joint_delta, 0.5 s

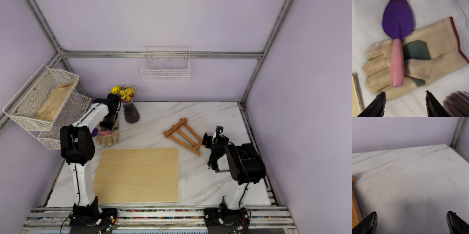R joints 3 103 24 58 11 6, 412 -303 66, 93 -12 -36, -14 -99 -3, 93. L joints -5 125 107 -64 -24 -84, 462 330 100, 18 38 -91, 98 -19 11, 48. Camera -120 -61 902, 63 -1 -78, -1 -100 1

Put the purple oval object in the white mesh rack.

L502504505464498489499
